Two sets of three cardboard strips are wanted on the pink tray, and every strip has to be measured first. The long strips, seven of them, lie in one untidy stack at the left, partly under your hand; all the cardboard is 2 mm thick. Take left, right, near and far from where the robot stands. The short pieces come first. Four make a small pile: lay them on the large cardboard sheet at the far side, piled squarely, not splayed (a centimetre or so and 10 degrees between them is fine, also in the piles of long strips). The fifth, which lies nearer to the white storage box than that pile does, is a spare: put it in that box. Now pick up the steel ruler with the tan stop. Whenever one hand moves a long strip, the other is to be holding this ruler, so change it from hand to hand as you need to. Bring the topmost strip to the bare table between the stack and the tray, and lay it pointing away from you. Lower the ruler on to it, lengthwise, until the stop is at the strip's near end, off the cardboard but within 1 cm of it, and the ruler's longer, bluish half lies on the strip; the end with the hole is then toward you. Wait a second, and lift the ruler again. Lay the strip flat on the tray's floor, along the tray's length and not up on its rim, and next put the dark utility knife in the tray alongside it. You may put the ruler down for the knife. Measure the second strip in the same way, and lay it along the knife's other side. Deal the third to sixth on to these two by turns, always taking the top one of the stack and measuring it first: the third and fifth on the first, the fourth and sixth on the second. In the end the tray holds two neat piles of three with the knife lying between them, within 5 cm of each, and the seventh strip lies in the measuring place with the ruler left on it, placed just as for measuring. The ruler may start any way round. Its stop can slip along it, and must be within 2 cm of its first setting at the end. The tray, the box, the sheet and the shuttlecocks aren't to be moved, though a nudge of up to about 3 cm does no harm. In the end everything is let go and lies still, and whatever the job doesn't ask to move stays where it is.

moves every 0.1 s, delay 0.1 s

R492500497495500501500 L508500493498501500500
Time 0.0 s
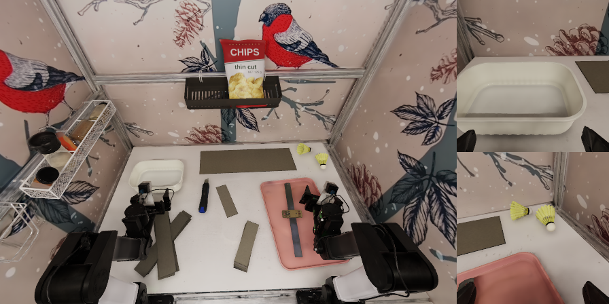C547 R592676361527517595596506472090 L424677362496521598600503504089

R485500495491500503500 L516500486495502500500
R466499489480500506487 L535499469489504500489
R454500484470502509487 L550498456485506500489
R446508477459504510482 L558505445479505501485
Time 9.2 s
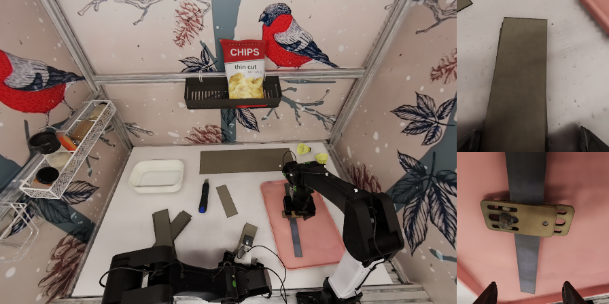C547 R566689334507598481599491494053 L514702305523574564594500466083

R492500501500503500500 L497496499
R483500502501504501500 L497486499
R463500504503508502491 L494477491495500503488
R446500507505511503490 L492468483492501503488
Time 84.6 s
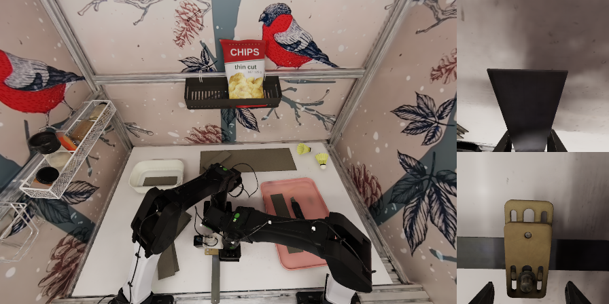C547 R495690308481598503497496600059 L487691329491596473600510502027

R502501495498502496500
R504500495498502496500
R504500495498501496500
R504500495499501496500
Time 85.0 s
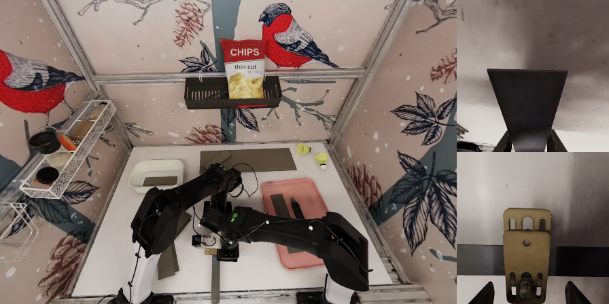C547 R495690308481598503497496600059 L487691329491596473600510502027

R504500495499501496500
R504500496499501496500
R503501498499501497500
R503501500
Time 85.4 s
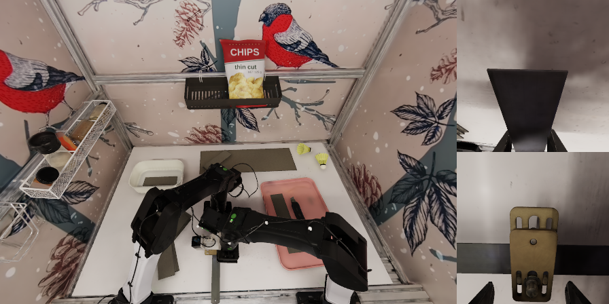C547 R495690306483599502498497600059 L487691329491596473600510502027

R502501500
hold
hold
hold
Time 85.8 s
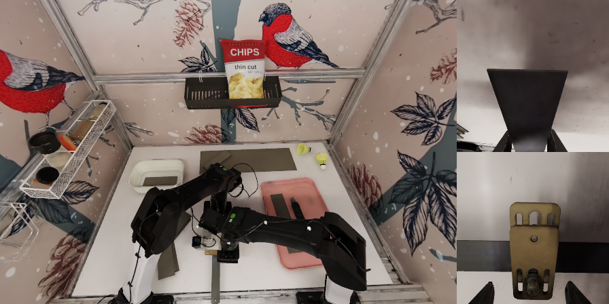C547 R496690306485599502499498600059 L487691329491596473600510502027

hold
R501500500500500500489
R501501500500500500489
R501501500500500500464
R501501500500500500470
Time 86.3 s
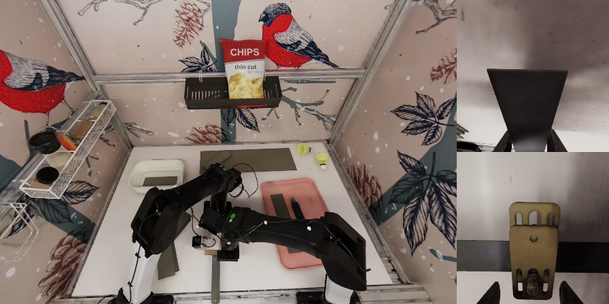C547 R496690306485599502499498600035 L487691329491596473600510502027

R502501500500500500484
R502501500500500500487
R501501500500500500487
R501501500500500500487
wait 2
L500500500500500500524
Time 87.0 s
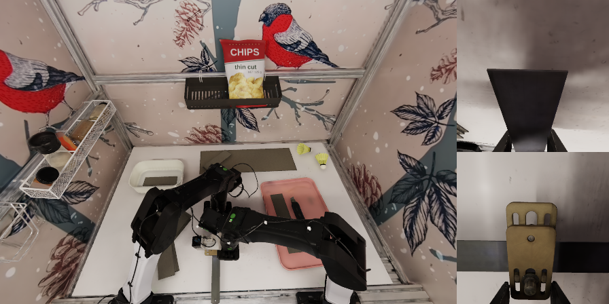C547 R496690306485599502499497600033 L487691329491596473599510502027

L500500500500500500524
L500500500500500500516
R499498501
R499498501
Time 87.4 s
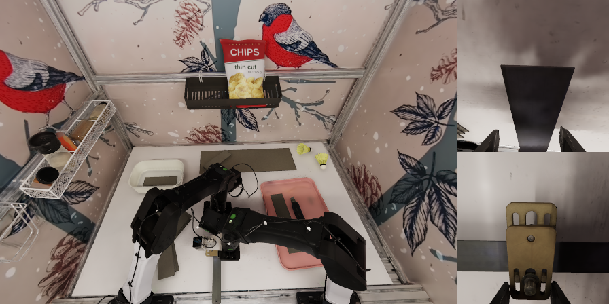C547 R496691306486599502499498600033 L487690329491596473599510502049

R499498501
R499498501 L500493502500500500505
R499498501 L500486504500500500505
R499498501 L500481505500500500507
R499498500 L498481503
R502498498500499502490 L477489498502507499505
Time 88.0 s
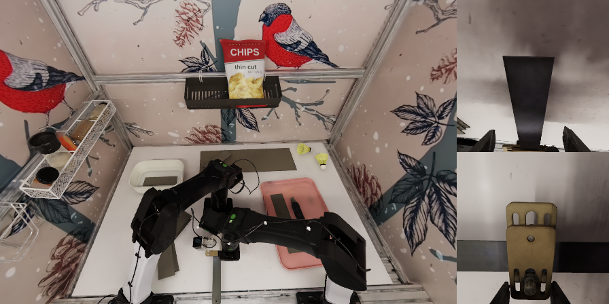C547 R496691306486599502499498600033 L489685331493597475600508502057

R506498496 L458496496506514498500
R517499490498500504490 L437503494511521495500
R524497484497500507490 L430503501518527491500
R530496479495499509490 L430506506522531489505
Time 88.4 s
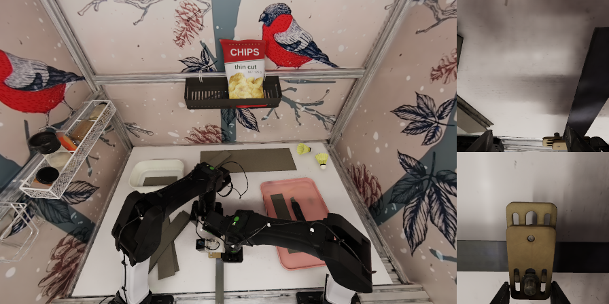C547 R500692304485599501498498600033 L474685326491597476599507492060

R530495479495500511490 L432510510524534488505
R527496481495500511490 L440513513523534490500
R525497480495499511490 L447513513522533491500
R517498485495499509490 L464515515519528494500
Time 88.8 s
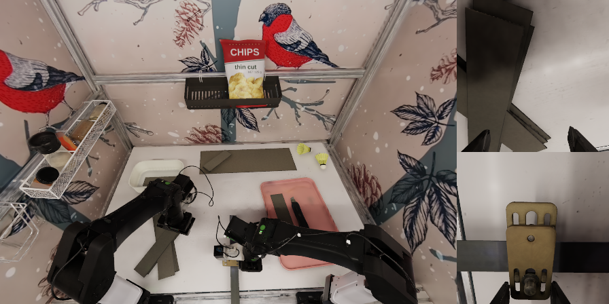C547 R513692297478598498500502600033 L451688323499600493595499469064

R511498488496498507490 L476517514515523496500
R502498494497498505490 L490522513511517497500
R498498496498498504490 L496525512509511498500
R497498498498499503490 L500521511507507498500
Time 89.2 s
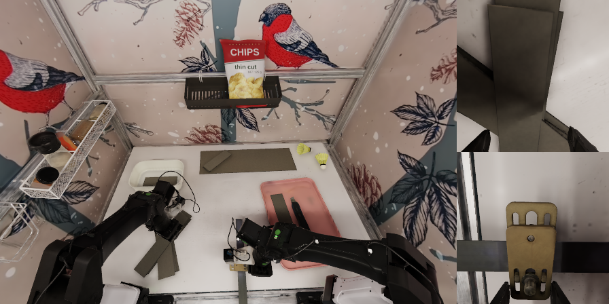C547 R518691294473596495499505600033 L442693323502600502588499452064

R497498498499499503490 L502516511506504498500
R498499498 L502513510505503498500
R498498498 L501513507504502498500
R498498499 L501513504503501499500
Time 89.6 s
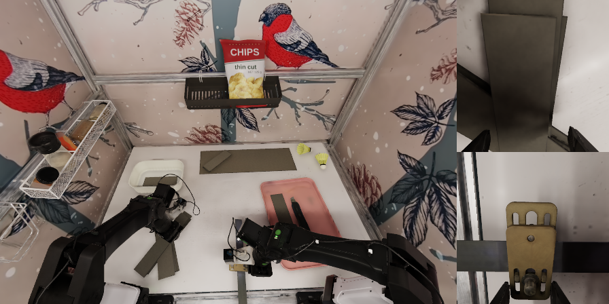C547 R517691294472596494499506600033 L442698325503600506586501449064

R499499499 L500513504
R499499500 L500510504
L500508503
L500506503
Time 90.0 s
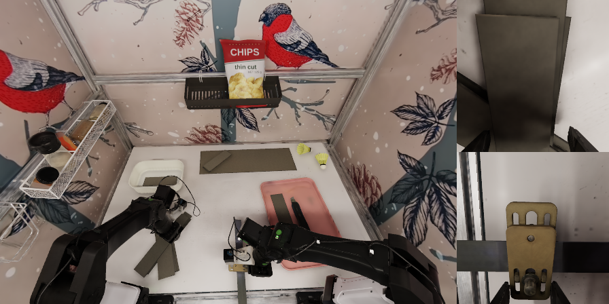C547 R517691293471595494498506600033 L442699325503600507586501448064

L500506502
L500506501
L500506501
L500505501
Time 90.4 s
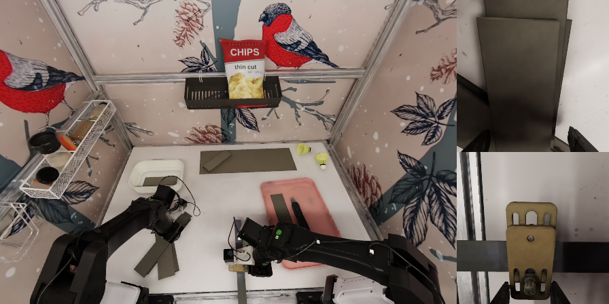C547 R517691293471595494498506600033 L442700325503600507586501448064

L500503502
L500502502
hold
hold
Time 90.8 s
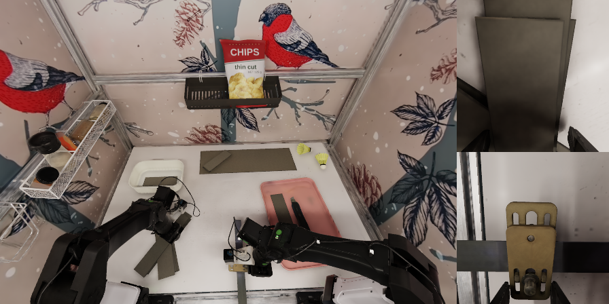C547 R517691293471595494498506600033 L442701326503600508586502448064

hold
hold
L501501499
L501502499
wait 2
L501501499499500499474
L501501499499500499474
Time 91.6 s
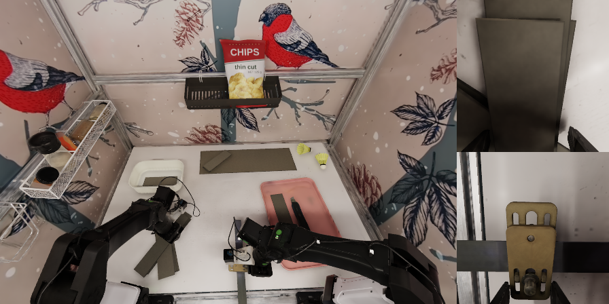C547 R517691293471595494498506600033 L441701326503600509586502448059

L502502497498501499486
L502502497498501499489
L502501497498501499490
L502501497498501499490
L502491497
L502480497
L519467505499495499490
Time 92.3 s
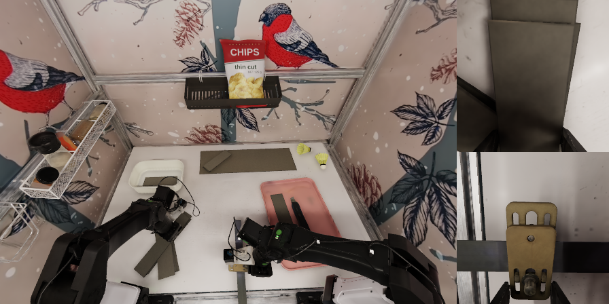C547 R517691293471595494498506600033 L442701326504600508585501448050

L534454516500490500490
L557462530503482500490
L568479534501474501490
L570495531499468502490
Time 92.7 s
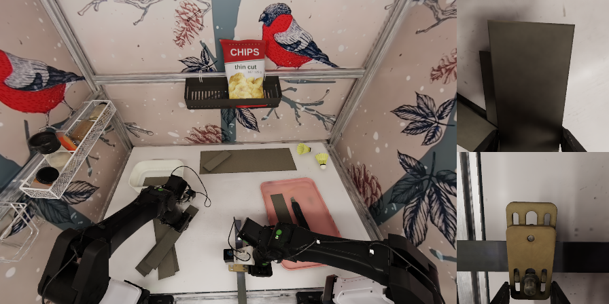C547 R517691293471595494498506600032 L456691332507599509588498452050

L568498533500465503490
L558493534503466503490
L550490534505468503490
L537492527504472504490
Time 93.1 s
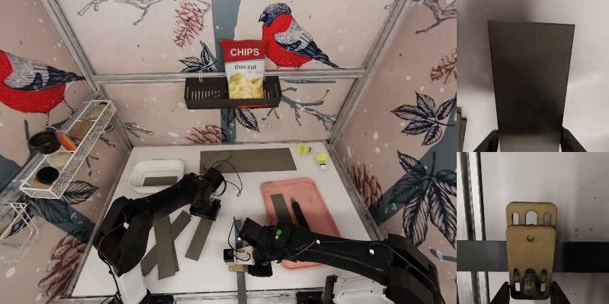C547 R517691293471595494498506600032 L481693341505600506597496474050

L529494522503475504490
L519498517503480505490
L514500514503485505490
L506507511504489505490
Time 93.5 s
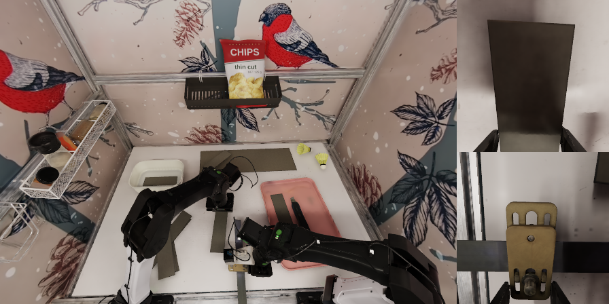C547 R517691294471595494498506600032 L493694347504600506600496494050

L503514510504493504490
L499513509505495504490
L498511508505496503490
L497509507505497504490
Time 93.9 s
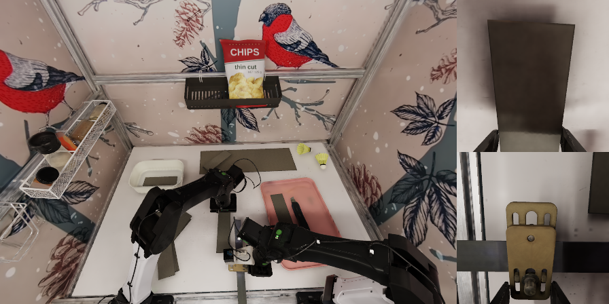C547 R517691294471595494498506600032 L495699347503600505600497499050

L497507507505498504490
L497507507505498504490
L496507506504498504490
L496505506504498504490
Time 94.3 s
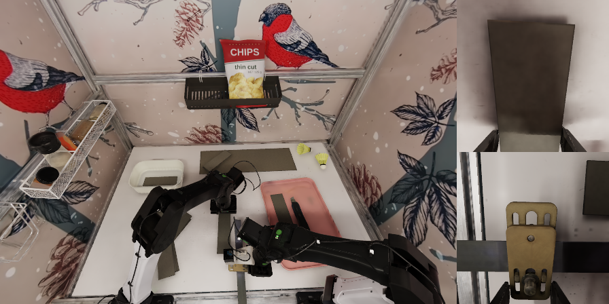C547 R517691294471595494498506600032 L495701348503600506600497500050

L496502506504498504490
L496501506504498504490
L495501505504498504490
L495501505504498504490
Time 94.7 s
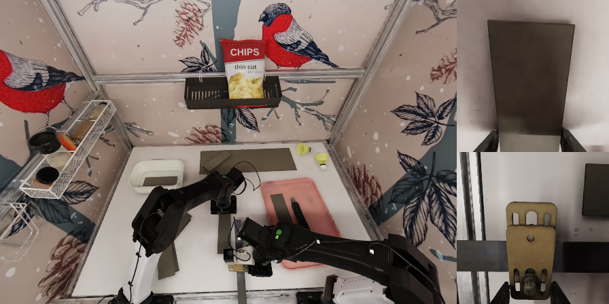C547 R517691293471595494498506600032 L495702348503600506600497500050

L495501505503498504490
L495500504503498504490
L496499503502499503490
L498499502
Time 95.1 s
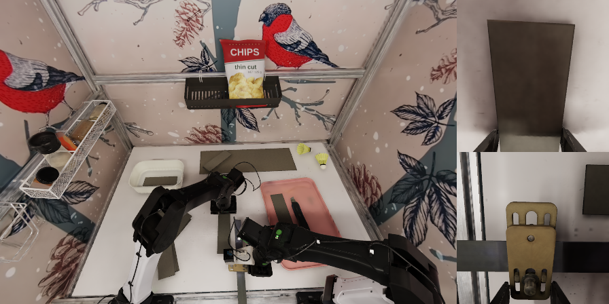C547 R517691293471595494498506600032 L494703349500600509600500501050

L500498501
hold
L502499501
L502498500
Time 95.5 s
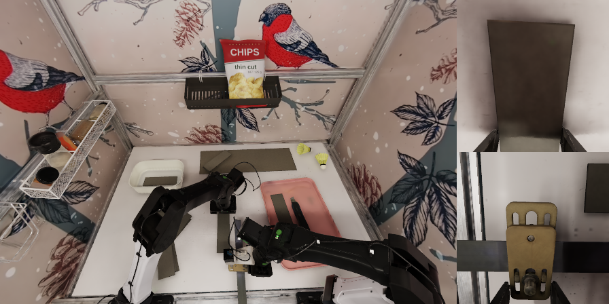C547 R517691294471595494498506600032 L494703349499600509600501502050

L501499500
L501498501
L501498501
L501498501
L501498501
L501498501
L501498501
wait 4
L500500500500500500525
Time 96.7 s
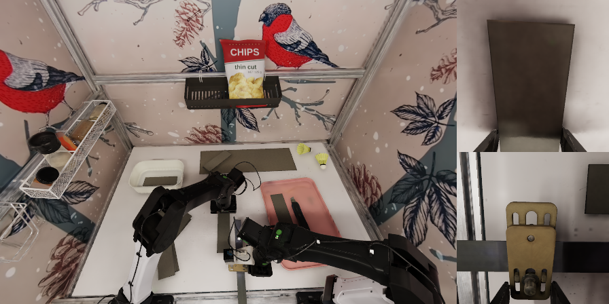C547 R517691294471595494498506600032 L494702349499600510600501502050

L500500500500500500525
L500500500500500500516
hold
hold
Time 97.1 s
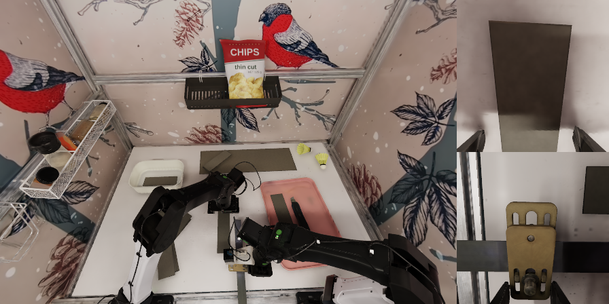C547 R517691294471595494498506600032 L494702349499600510600501502073

hold
R492502505 L500490500
R483503509 L500479500
R468507518 L500466500500500500508
R458510523 L500457499500500500508
R461515521 L498461497500500500506
